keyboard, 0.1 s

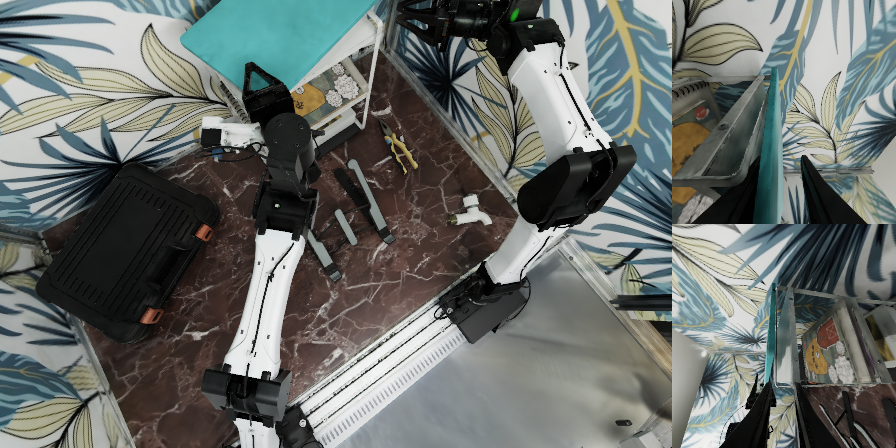R 132 445 511, -96 15 25, 18 98 11, 26. L -122 429 352, -43 -2 90, 0 -100 -2, 36. Camera 814, 2 97 25, 100 -2 0

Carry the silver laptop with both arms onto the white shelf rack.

R> d1 f5 s8 i1 l1 x1 L> d4 f4 s6
